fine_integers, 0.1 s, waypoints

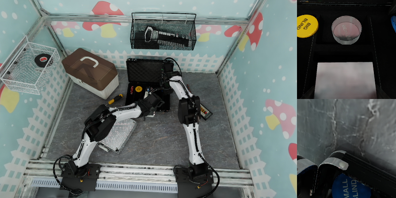R 543 -150 31, 29 10 -95, -90 -31 -30, 57. L 428 -41 42, 70 -3 -71, -3 -100 2, 70. Camera -108 -49 945, 53 1 -85, 4 -100 2
54303,-15024,3097,-23463,16669,-2601,5690,42801,-4098,4186,28799,-306,11810,6950

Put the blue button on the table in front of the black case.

54379,-15497,3099,-23312,16973,-2663,5746,42597,-3718,4289,28797,-168,11791,6398
